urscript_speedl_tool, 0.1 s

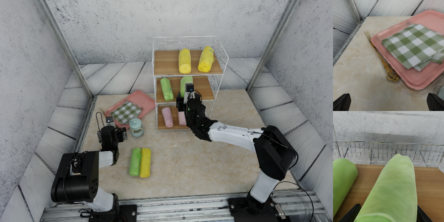R 95 556 581, -8 5 100, 100 -4 8, 63. L -298 745 494, -26 44 86, 97 10 24, 93. Camera 830, 0 76 64, 100 0 0

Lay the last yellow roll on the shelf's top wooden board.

speedl(in_tool([-0.012, -0.002, -0.127, 0.00, 0.00, 0.00]), a=5) # right
rq_move(84) # right
speedl(in_tool([0.000, 0.000, 0.000, 0.00, 0.00, 0.00]), a=5) # left
rq_move(11) # left
